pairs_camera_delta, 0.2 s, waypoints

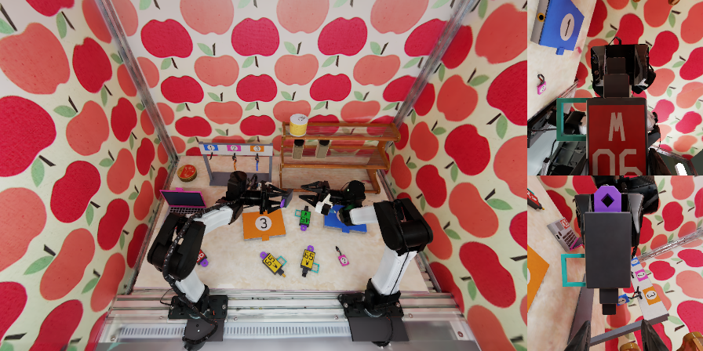R 154 65 839, -99 -15 5, 11 -89 -44, 43. L 76 88 790, 100 6 7, 8 -89 -44, 44. Camera 889, 0 -64 -77

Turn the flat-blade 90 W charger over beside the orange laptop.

R: position x=+3 y=+7 z=+0 rotation rx=-0.9 ry=-0.5 rz=-1.1 grip=+1 | L: position x=+0 y=+0 z=+0 rotation rx=+0.5 ry=+0.3 rz=-0.2 grip=-44
